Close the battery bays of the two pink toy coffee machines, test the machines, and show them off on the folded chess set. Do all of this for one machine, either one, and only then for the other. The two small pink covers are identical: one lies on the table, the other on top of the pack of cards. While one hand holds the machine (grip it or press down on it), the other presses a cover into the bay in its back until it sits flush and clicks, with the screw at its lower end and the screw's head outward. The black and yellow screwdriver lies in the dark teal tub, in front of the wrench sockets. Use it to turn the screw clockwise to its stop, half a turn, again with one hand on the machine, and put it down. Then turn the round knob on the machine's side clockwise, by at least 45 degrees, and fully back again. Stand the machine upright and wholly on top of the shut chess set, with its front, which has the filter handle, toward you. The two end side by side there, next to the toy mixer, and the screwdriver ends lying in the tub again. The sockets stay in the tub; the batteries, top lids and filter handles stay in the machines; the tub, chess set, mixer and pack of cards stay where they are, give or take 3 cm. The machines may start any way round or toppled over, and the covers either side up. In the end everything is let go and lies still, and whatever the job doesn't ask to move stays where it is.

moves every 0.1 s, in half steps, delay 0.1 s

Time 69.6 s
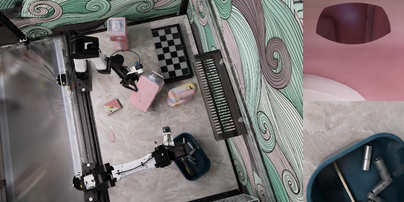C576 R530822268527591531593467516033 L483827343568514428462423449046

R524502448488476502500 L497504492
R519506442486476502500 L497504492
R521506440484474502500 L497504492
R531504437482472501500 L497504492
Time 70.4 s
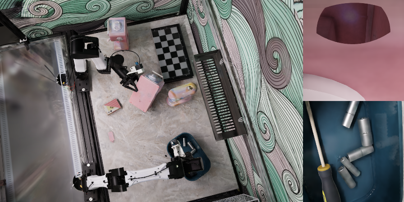C576 R544824253527593525585464539033 L483827343568514428462423449046

R502504461489486506500 L497504492
R496506462491488507500 L497504492
R495504468491490507500 L497504492
R493504471493492507500 L497504492
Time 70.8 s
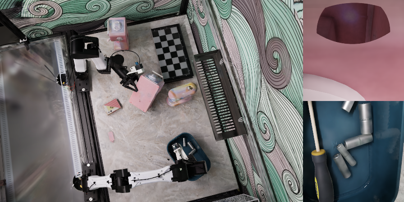C576 R548825249528593523581464547033 L483827343568514428462423449046

R492504473493492507500 L497504492
R494504473495494507500 L497504492
R494504473495494507500 L497504492
R490502477495496507500 L497504492
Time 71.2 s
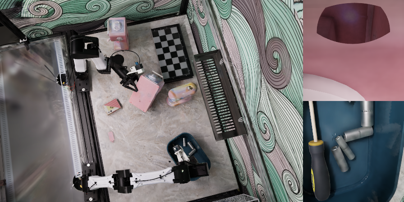C576 R550825247528593522579464550033 L483827343568514428462423449046

R485502480495498509500 L497504492
R481500485497498509500 L497504492
R484500486499500508500 L497504492
R484502488499500508500 L497504492
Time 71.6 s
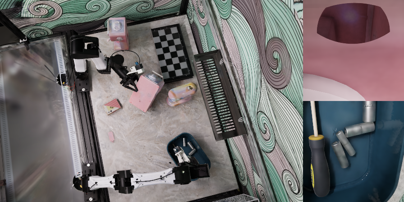C576 R550825246528594521578465552033 L483827343568514428462423449046

R484502488499500508500 L497504492
R486502490499500508500 L497504492
R491500493 L497504492
R493502497 L497504492
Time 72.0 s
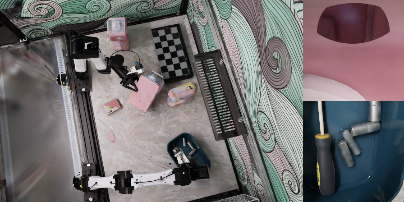C576 R549825244525595520579467552033 L483827343568514428462423449046

R494502501 L497504492
L497504492
L497504492
L497504492
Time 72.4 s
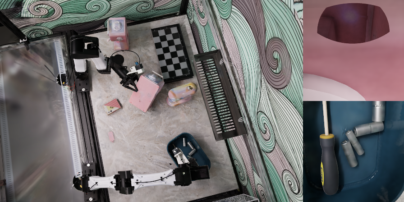C576 R548826244524595520579469552033 L483827343568514428462423449046

L497504492
R502522498496502503500 L497504492
R501544496492504503500 L497504492
R501562494487504506500 L497504492
R505568491485504506500 L497504492
R513556492484504502500 L497504492
R510558498484504504500 L497504492
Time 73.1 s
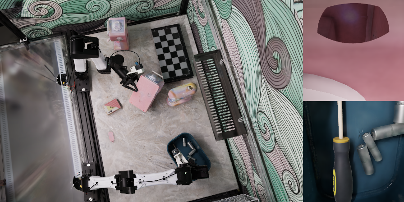C576 R548835242520597515581476553033 L483827343568514428462423449046

R504562501485504506500 L497504492
R502562502483504507500 L497504492
R502558502483504505500 L497504492
R504552499484504504500 L497504492
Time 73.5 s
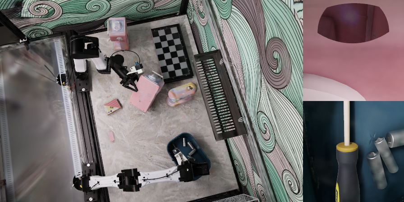C576 R548843242516598509582482554033 L483827343568514428462423449046

R502538500488504502500 L497504492
R504534499490504502500 L497504492
R504526499490504502500 L497504492
R504526501490504502500 L497504492
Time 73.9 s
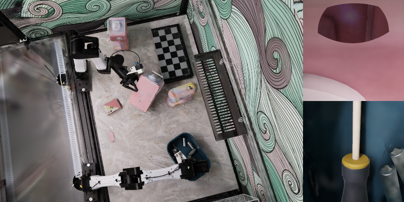C576 R548849241513599504583487554033 L483827343568514428462423449046

R505520503492504501500 L497504492
R505512503494502499500 L497504492
R502512502494502499500 L497504492
R502514502492502501500 L497504492
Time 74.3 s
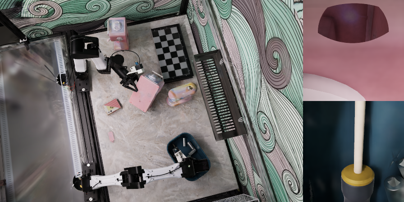C576 R548853241512599501583489554033 L483827343568514428462423449046

R502520502492502501500 L497504492
R500520502492502503500 L497504492
R498512502494502501500 L497504492
R498506500 L499504492
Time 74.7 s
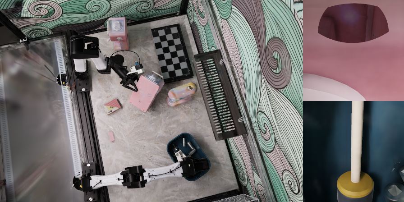C576 R548855242512599500583490554033 L483827343568514428462423449046

R498506500 L497504492
R498506500 L497504492
R498506500 L497504492
R498506500 L497504492
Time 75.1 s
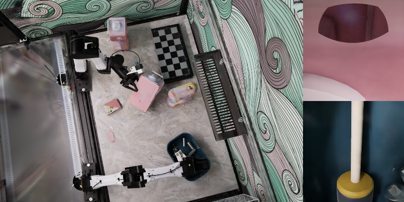C576 R548855242512599499583491554033 L483827343568514428462423449046

R498506500 L497504492
R498506502 L497504492
R498506500 L497504492
R498506500 L497504492
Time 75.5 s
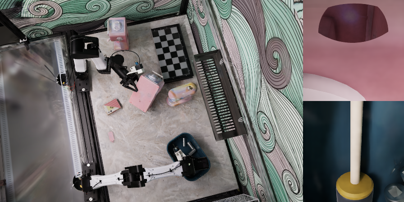C576 R548855242512599497584491554033 L483827343568514428462423449046

R498506500 L497504492
R498506500 L497504492
R498502500 L497504492
R498500500 L497504492
R498500500500500502466 L499504492
R498500500500500502466 L497504492
R498500502502500502476 L497504492
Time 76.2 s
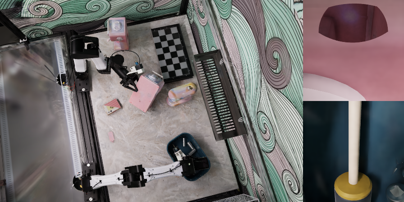C576 R548855241512599497584492554025 L483827343568514428462423449046

R498500502502500502476 L497504492
R498500502502500502476 L497504492
L497504492
L497504492
R500476502508500499490 L497504492
R500454502511500494490 L497504492
R501430504517498491490 L497504492
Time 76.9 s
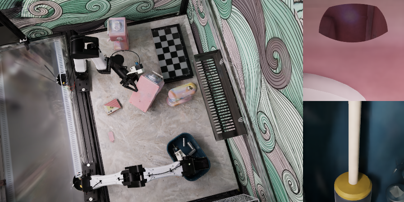C576 R548855242511599498584492554025 L483827343568514428462423449046

R501408506520498487490 L497504492
R505376503526496482490 L499504492
R508348501527496476490 L499504492
R510334500530494473490 L497504492
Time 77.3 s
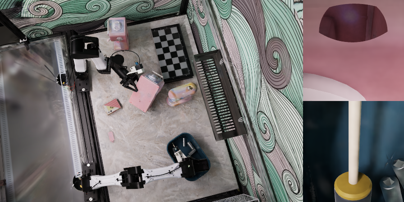C576 R547847242513599507584485552025 L483827343568514428462423449046

R509332503530494471490 L497504492
R507368507523494476490 L497504492
R503406508515494481490 L499504492
R503434508508494487490 L499504492
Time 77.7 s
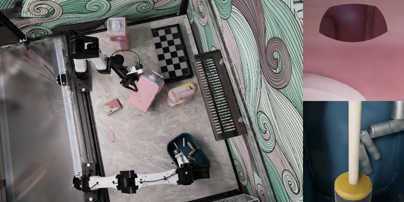C576 R548833242520597517583474550025 L483827343568514428462423449046

R503448504506496489490 L497504492
R505448503504496487490 L497504492
R507450503504496487490 L497504492
R506452501504496487490 L497504492
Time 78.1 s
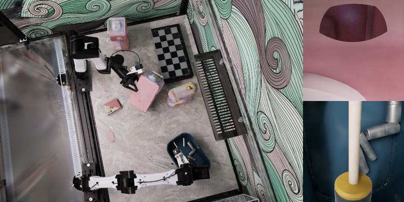C576 R548831243520596519582473551025 L483827343568514428462423449046

R506458501502498490490 L499504492
R506472499501500492490 L497504492
R506490497 L497504492
R502504498 L497504492
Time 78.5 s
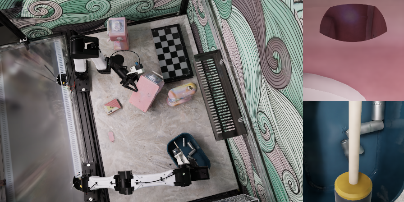C576 R548825243525595520580468551025 L483827343568514428462423449046

R501508496 L499504492
R499508496 L499504492
R500508498 L497504492
R500508498 L497504492
R498508500 L497504492
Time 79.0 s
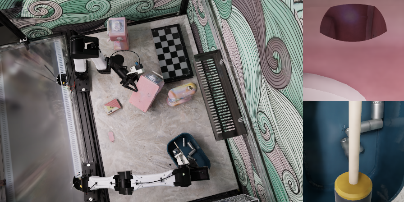C576 R548825243525595520580468551025 L483827343568514428462423449046

R500508500 L497504492
R500508500 L497504492
R500508500 L499504494
R500508500 L497504492
R500508500 L497504492
R500508500 L499504494
R498508500 L499504492
R500508498 L497504492
R500508498 L499504494
R500506500 L497504492
R500504500 L497504492
R471504508505508503490 L499504492
R442502517507518507490 L497504492
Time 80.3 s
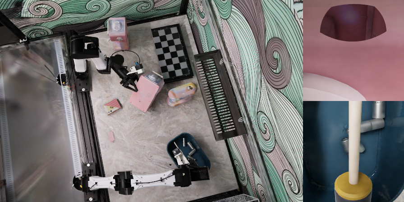C576 R548827243524595520581469551025 L483827343568514428462423449046

R421488524509526507490 L497504492
R457448525509522493490 L499504494
R469436537512522486490 L499504494
R462452542513524490490 L499504492
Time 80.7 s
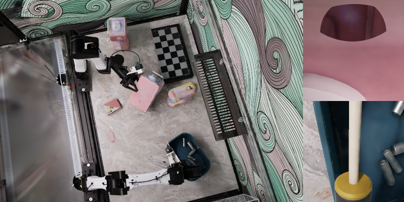C576 R536830244517597519587476542025 L483827343568514428462423449046

R434474546514526498490 L497504492
R453474540512520498490 L499504494
R461472547512520496490 L499504494
R464474554513520494490 L497504492
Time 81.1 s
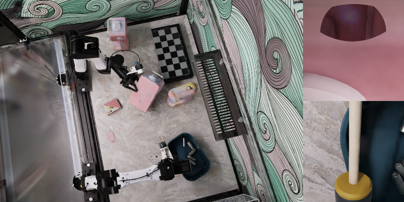C576 R526829250517596521592477532025 L483827343568514428462423449046

R445484563514522498490 L497504492
R460478553512516496490 L499504494
R465476550512518496490 L497504494
R463482550512520496490 L497504492
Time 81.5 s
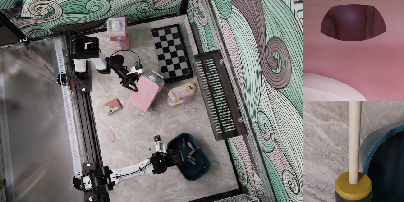C576 R517831259516596522594479525025 L483827343568514428462423449046

R444490557512520500490 L497504492
R459486549510516498490 L499504494
R463486548510518498490 L499504494
R463492548510520500490 L497504492
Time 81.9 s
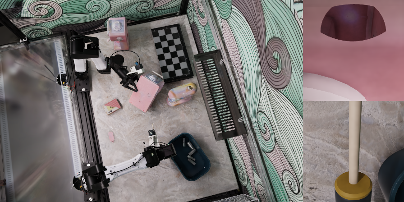C576 R508833266514596524597482518025 L483827343568514428462423449046

R447502553511522504490 L497504492
R460496545509518503490 L499504494
R475506548509522509490 L499504494
R488516552508526515490 L497504492
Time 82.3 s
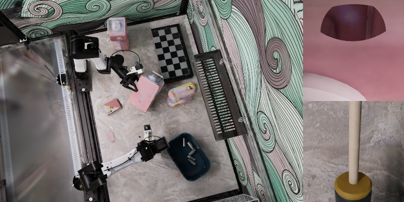C576 R500837272510597524599487510025 L483827343568514428462423449046

R489524550507524517490 L499504494
R491542550505520519490 L497504494
R496540543507518517490 L499504494
R504532538508514513490 L497504494
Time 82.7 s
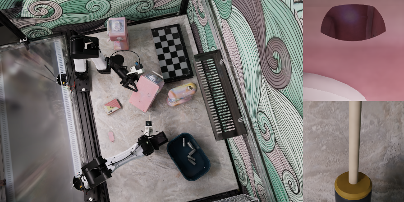C576 R497845277503598522600497500025 L483827343568514428462423449046

R507524533509510509490 L499504494
R508518529509506503490 L499504492
R506514525508504501490 L499504494
R506506523508502501490 L499504494
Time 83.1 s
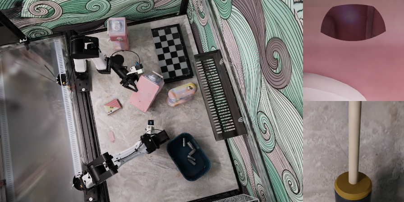C576 R498849279500598522600500496025 L483827343568514428462423449046

R501508520508500501490 L499504494
R498512516506500501490 L497504494
R498516514506500501490 L497504494
R496520513507500503490 L499504494
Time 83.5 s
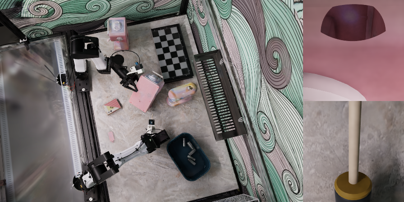C576 R499851280502597523600499495025 L483827343568514428462423449046

R494522513505500503490 L499504492
R494516513505500503490 L499504494
R494516513505500503490 L499504494
R494516511505500503490 L497504494
